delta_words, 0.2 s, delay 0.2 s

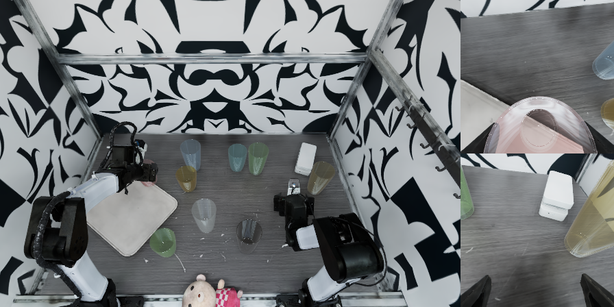R 254 854 478, 22 46 86, 97 -20 -14, 90. L -325 810 571, 9 74 67, 99 0 -13, 82. Camera 919, 1 78 63, 100 -1 0

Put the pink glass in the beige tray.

R right 0 L left 49 down 9 near 42 tipaway 3 ccw 11 close 22
